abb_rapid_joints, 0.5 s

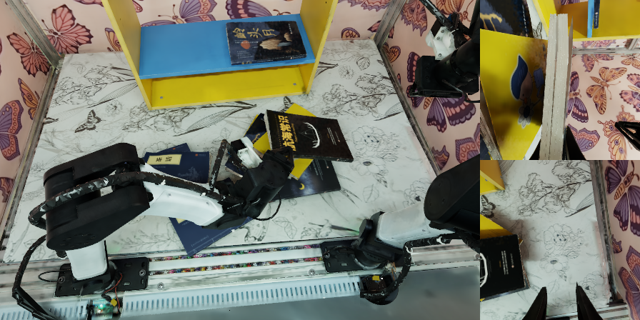R joints -25 81 90 -79 -5 -14, 275 -413 246, 36 -6 -93, -17 -99 0, 29. L joints -75 110 52 39 -36 -97, 226 -140 116, 77 -58 -27, 17 -23 96, 14. Camera -115 2 710, 49 -4 -87, -8 -100 0
T_ROB_R: MoveAbsJ [-25.3,80.7,90.3,-78.7,-5.4,-14.3], vmax, fine, tool0;
T_ROB_R: g_MoveTo 28.7;
T_ROB_L: MoveAbsJ [-74.6,110.0,51.9,38.5,-35.7,-96.6], vmax, fine, tool0;
T_ROB_L: g_MoveTo 13.8;

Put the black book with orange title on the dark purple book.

T_ROB_R: g_MoveTo 28.5;
T_ROB_L: MoveAbsJ [-64.0,101.1,45.4,47.6,-23.2,-91.7], vmax, fine, tool0;
T_ROB_L: g_MoveTo 0.0;
